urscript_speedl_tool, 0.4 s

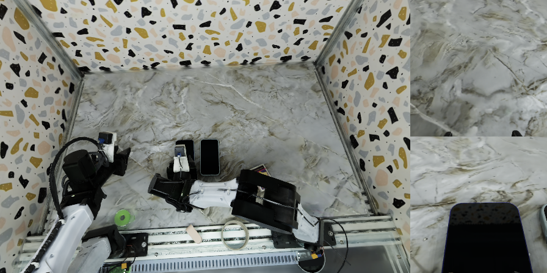R -90 747 284, -4 47 88, 100 1 5, 41. L -298 676 290, 19 51 84, 98 -1 -22, 41. Camera 775, -1 89 45, 100 1 0

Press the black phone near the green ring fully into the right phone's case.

speedl(in_tool([0.001, 0.001, 0.000, -0.01, 0.01, 0.01]), a=5) # right
rq_move(144) # right
speedl(in_tool([0.000, 0.000, 0.000, 0.00, 0.00, 0.00]), a=5) # left
rq_move(144) # left
